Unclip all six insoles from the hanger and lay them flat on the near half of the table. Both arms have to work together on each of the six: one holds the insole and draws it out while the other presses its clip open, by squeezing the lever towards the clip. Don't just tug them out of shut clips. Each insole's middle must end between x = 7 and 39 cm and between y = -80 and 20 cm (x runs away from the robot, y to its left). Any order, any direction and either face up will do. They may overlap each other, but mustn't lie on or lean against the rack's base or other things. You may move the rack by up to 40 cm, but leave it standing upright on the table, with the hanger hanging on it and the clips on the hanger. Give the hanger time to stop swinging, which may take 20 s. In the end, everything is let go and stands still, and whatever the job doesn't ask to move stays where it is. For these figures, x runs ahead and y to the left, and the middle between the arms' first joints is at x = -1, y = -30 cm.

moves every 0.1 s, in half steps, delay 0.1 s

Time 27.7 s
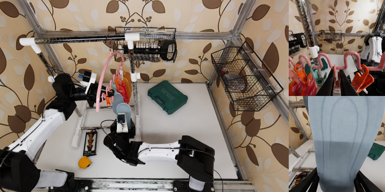C550 R474671352492522597600502508071 L466623356600500505505500400014

R591536483469502489500 L499494490
R587534482470502491500 L499494490
R591540481469500489500 L498492488
R607542480465500488500 L498492488
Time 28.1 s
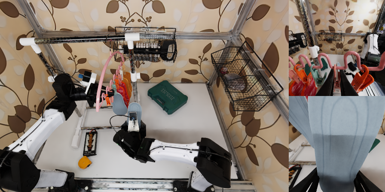C550 R486674351493537593600501507071 L466623356600500505505500400014

R587530482473500490500 L498492488
R584530479472498490500 L499492490
R585538478469496489500 L497494492
R601544475467496488500 L497494492
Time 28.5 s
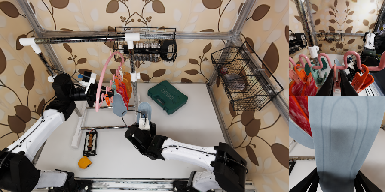C550 R498677350493549587600502507071 L465622356600501505505500400014

R582534479473498490500 L497494492
R579536476473494488500 L500496494
R580542476470492487500 L499496496
R596548473466492486500
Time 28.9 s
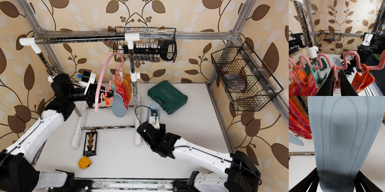C550 R510680349494559580600503506071 L465622355600501505505500400014

R576538475473494488500
R571540472471490489500
R575548471468488487500
R591552470467488488500
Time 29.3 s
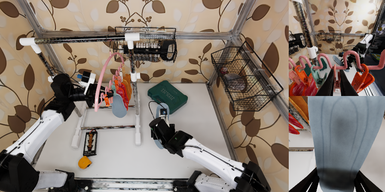C550 R522683349495569572600502505071 L465622354600501504504500400014

R568542471473488488500
R561542467472484490500
R563546469470482491500
R582550469465486490500
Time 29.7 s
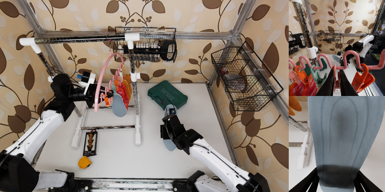C550 R534688348496577564600501506071 L465622354600500504504500400014

R561540467472486492500
R553540464472482492500
R556544465468480494500
R575548467467484494500
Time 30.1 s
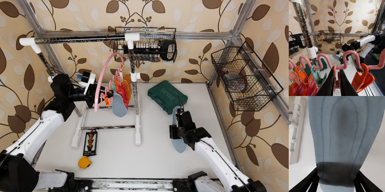C550 R546692347497584554600500506071 L465622354600500504504500400014

R555540469471484495500
R547534470472480497500
R550530473472480499500
R568530476470482497500
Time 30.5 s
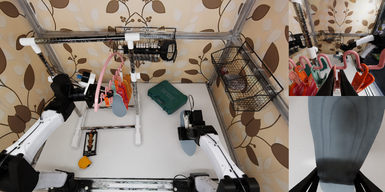C550 R558698345498591541600498508071 L465622354600500504504500400014

R550522479476484497500
R543522477477480499500
R549524477475482500500
R568530476470484499500
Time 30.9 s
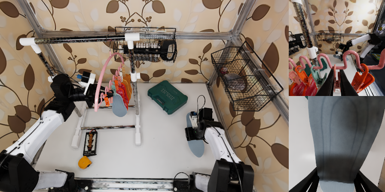C550 R569702344499595530599498510071 L465622354600500505505500400014

R549524476477486499500
R530536475479484501500
R520542477484486501500
R518550479484488501500
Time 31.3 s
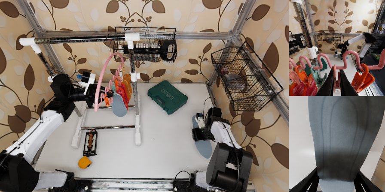C550 R578707343499598520599498513071 L465622354600500505505500400014

R522546482485492501500
R511534484489492499500
R504532480492494501500
R499530479494494500500
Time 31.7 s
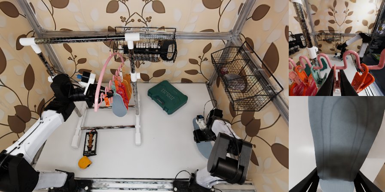C550 R582713343498599516599499515071 L465622354600500505505500400014

R496534474492496501500
R493534473491496503500
R491532473491496503500
R492530475491498503500
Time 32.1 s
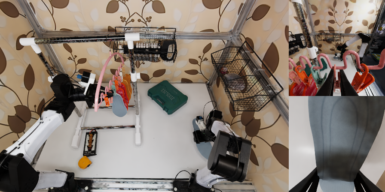C550 R583717344499599517599498516071 L465622354600500505505500400014

R491530473491498503500
R491526472491498503500
R491520472491498503500
R491514472491498503500
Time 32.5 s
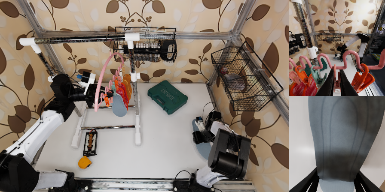C550 R583719344499599517599498516071 L465622354600500505505500400014

R491512472491498503500
R490512470491498503500
R490512470489498504500
R491510473491498503500
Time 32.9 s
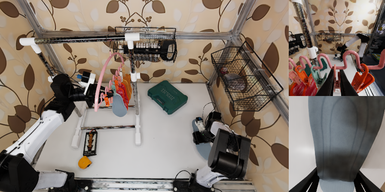C550 R583720343499599516599499516071 L465622354600500505505500400014

R494506481492498503500
R495504485
R497502491
R499500496
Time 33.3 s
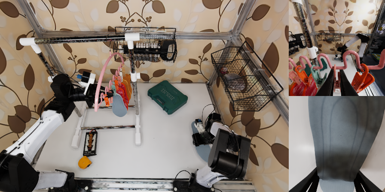C550 R582721341497599513599500517071 L465622354600500505505500400014

hold
hold
hold
hold
R501492502502500499523 L503500489500500500536
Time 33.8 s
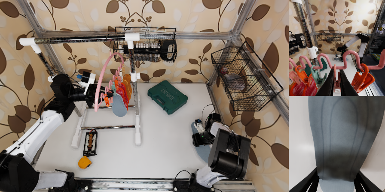C550 R581721340497599512598501517071 L465622354600500505505500400014

R501486502502500499523 L503500476500500500536
R501464502502500499514 L501500479500500500521
R501442504 L500494481
R485420513510500499500 L501490489
